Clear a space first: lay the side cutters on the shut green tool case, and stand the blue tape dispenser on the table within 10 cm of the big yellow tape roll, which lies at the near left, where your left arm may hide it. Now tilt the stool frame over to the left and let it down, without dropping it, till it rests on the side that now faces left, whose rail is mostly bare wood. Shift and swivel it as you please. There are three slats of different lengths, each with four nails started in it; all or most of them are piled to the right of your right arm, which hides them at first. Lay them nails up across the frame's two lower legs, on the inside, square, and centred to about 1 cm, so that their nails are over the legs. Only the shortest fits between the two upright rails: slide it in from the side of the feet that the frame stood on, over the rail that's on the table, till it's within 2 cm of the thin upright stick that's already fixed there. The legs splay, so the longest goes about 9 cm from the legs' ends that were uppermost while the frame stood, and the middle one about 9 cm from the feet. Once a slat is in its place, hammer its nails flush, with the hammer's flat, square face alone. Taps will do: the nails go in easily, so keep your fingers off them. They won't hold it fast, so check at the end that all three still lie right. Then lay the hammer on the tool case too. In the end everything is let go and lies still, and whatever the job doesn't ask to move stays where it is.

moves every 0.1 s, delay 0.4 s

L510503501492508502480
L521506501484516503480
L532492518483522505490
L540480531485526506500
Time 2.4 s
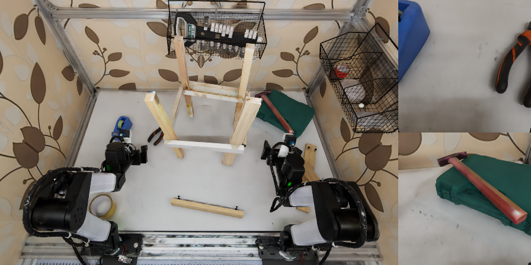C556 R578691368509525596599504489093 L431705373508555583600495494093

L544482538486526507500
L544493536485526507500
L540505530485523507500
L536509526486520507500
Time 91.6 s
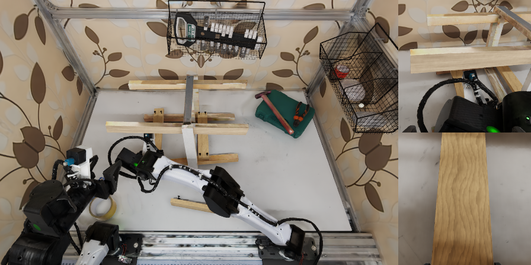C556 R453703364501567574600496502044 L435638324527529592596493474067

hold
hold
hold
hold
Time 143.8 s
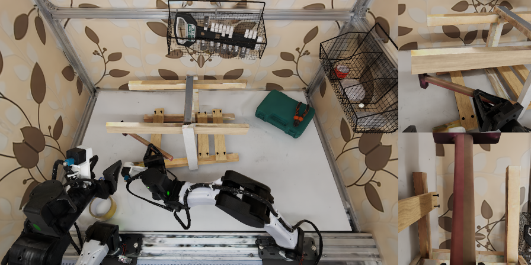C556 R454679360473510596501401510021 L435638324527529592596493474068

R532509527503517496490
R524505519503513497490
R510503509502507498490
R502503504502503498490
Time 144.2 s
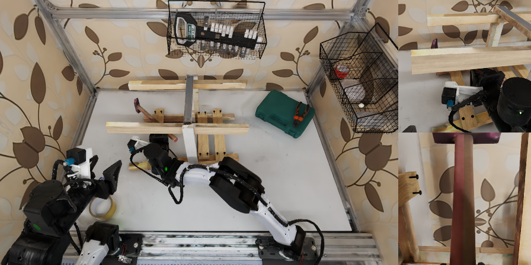C556 R460679381489507599505400508021 L435638324527529592596493474068

R499506503
R498509503
R498510502499501497490
R497511502499500497490
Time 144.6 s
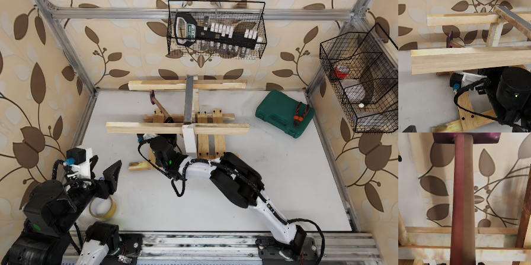C556 R470678389505504600504400504021 L435638324527529592596493474068

R498511502499500497490
R499508501499500497490
R499503500
hold
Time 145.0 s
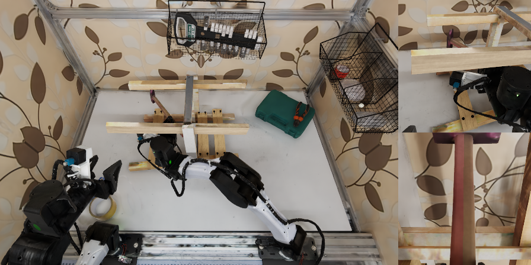C556 R470678389506503600505400503021 L435638324527529592596493474068

R499497500
R500498500
hold
hold
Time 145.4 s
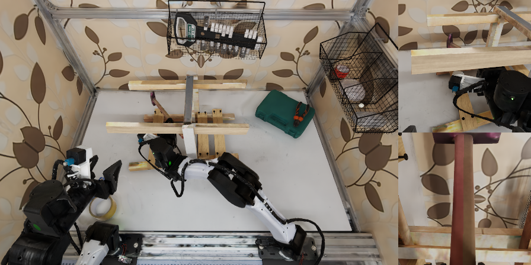C556 R470681389506504600501400504021 L435638324527529592596493474068

hold
R504554489488497480490
R508608479476495461490
R504551489488498482490
R497478501504501510490
R496458503507500514490
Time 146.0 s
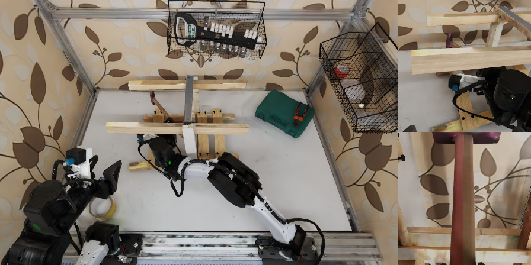C556 R469681389506504600502400504021 L435638324527529592596493474068

R495460503506500513490
R502522491493497490490
R508583480480494466490
R504528490492497487490
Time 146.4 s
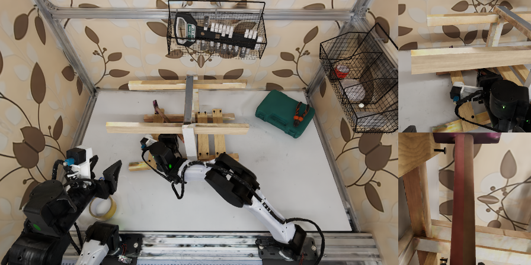C556 R470690389507509599493401510021 L435638324527529592596493474068

R497458503507500514490
R497457503507500513490
R496460503507500512490
R502520491494497490490
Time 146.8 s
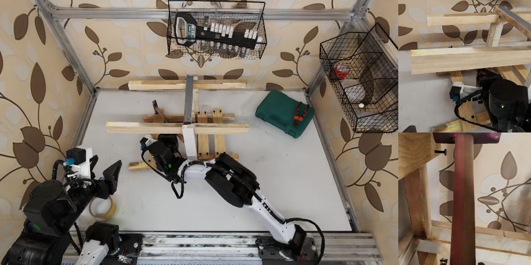C556 R470691388507510599492401511021 L435638324527529592596493474068

R508580480481494467490
R504525491492497487490
R497457503507501514490
R497457503507500513490
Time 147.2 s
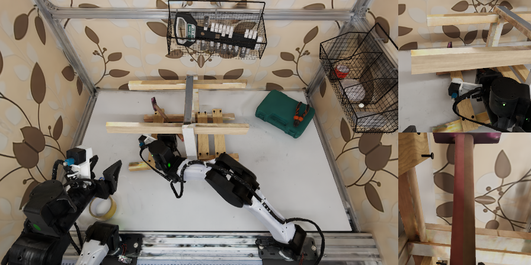C556 R469688389507508599497400508021 L435638324527529592596493474068

R497459503506500512490
R507466501506500510490
R516470500505499508490
R521473498504499507490
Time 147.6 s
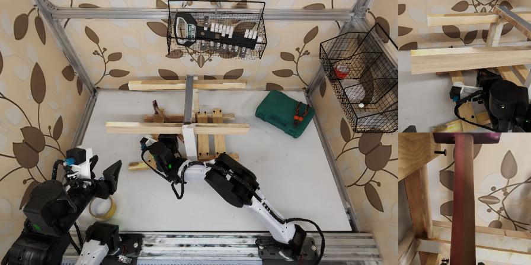C556 R470690388507510599494401510021 L435638324527529592596493474068

R523476499503499505490
R516478501503500504490
R508480500503499504490
R507536489490496483490
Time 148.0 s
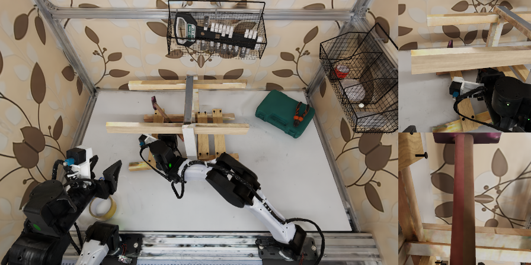C556 R471686388506507600500400507021 L435638324527529592596493474068

R511592478477493462490
R506534489490496484490
R499460504507500512490
R498458504507500512490
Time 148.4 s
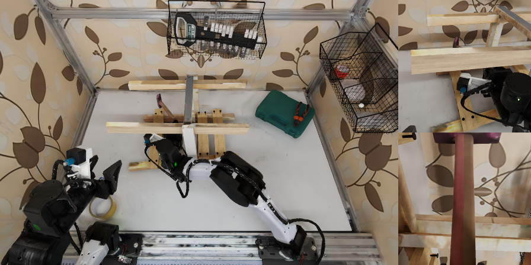C556 R476685389508506600501400506021 L435638324527529592596493474068

R498460504507500511490
R503520492494497489490
R509580480480494467490
R505526491492497487490
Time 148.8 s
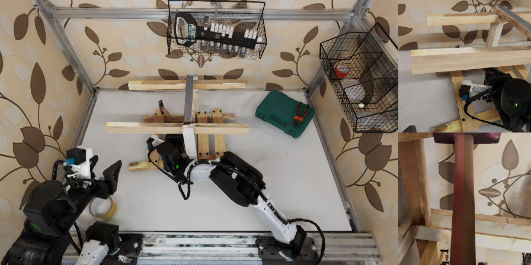C556 R477690388507510599494401510021 L435638324527529592596493474068

R499458505507500514490
R498457505507500513490
R498459504507500512490
R502519491494497490490
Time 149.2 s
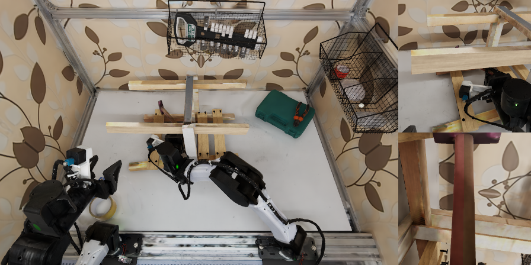C556 R477690388507510599492401511021 L435638324527529592596493474068

R508579480480494467490
R505525491492497488490
R499458505508501514490
R499457505508501513490
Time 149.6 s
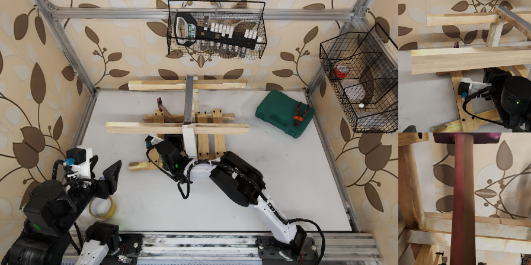C556 R476687388506508599497400508021 L435638324527529592596493474068

R498460504507500512490
R499466501506500510490
R501473500504500507490
R501475499503500506490
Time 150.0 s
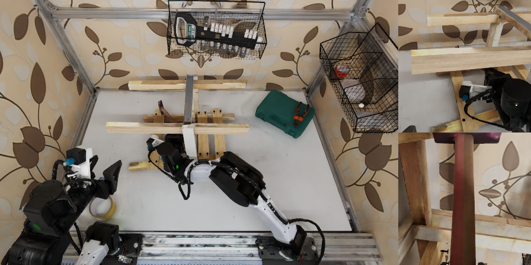C556 R477690388506510599494401510021 L435638324527529592596493474068

R500475499503500506490
R500477499503500506490
R501484500502500505490
R501494500
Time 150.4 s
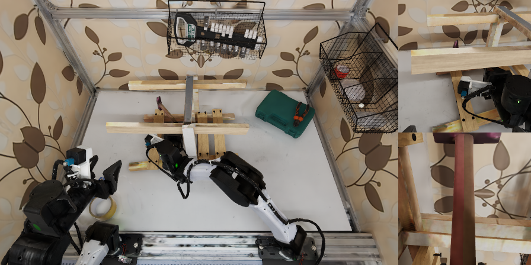C556 R476686388506507600498400507021 L435638324527529592596493474068

R500502500
R499506500
R499506500
R500505500
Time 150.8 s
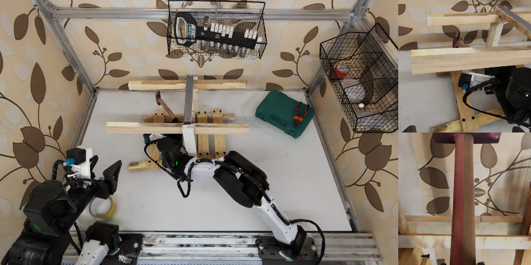C556 R476680388506505600503400505021 L435638324527529592596493474068

R500505500
R500505500
R500505500
R500505500
R500505500
R483512495497493498490
R467518491495486498490
R454521484493481498490
R443523476492477499490
R440520461491477500490
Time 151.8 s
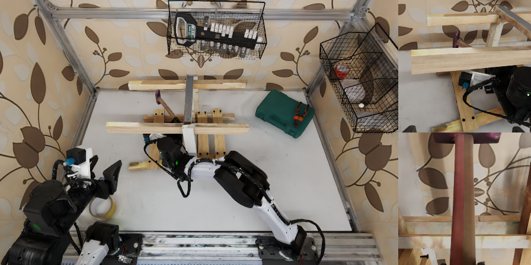C556 R476679388506504600505400504021 L435638324527529592596493474068

R442518451491478500490
R459513440491482500490
R476504433492486501490
R502495431493490501490
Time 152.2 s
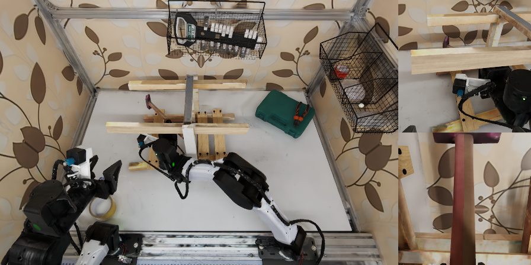C556 R466680385492509599505401509021 L435638324527529592596493474068

R520484432494493503490
R535479439495495504490
R544479445496497504490
R553485450496499502490
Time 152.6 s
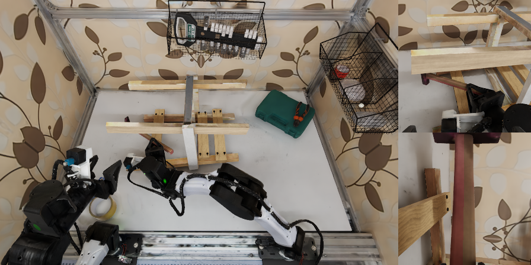C556 R453687365473519595500402519021 L435638324527529592596493474068

R558491453496501499490
R563496456497502497490 L496496502501498500500
R567499459498503496490 L493493504503495499500
R571502463500504494490 L492506512502493498460
